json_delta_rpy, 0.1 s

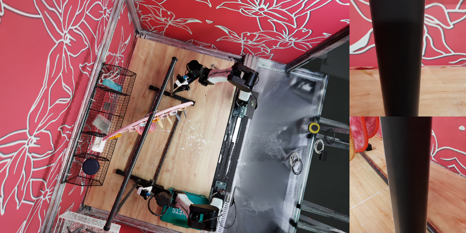R 430 -225 139, 59 80 -12, 80 -60 0, 17. L 487 328 129, 99 -6 -9, -6 -100 0, 14. Camera 350 20 1314, 3 -9 -100, -96 -27 0

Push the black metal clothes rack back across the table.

{"right": {"position": {"x": 11.0, "y": 2.0, "z": -0.2}, "rotation": {"roll": 0.1, "pitch": 0.1, "yaw": 1.0}, "grip": 0.10}, "left": {"position": {"x": 2.9, "y": 2.3, "z": -0.1}, "rotation": {"roll": -0.1, "pitch": -0.1, "yaw": 1.0}, "grip": 0.10}}
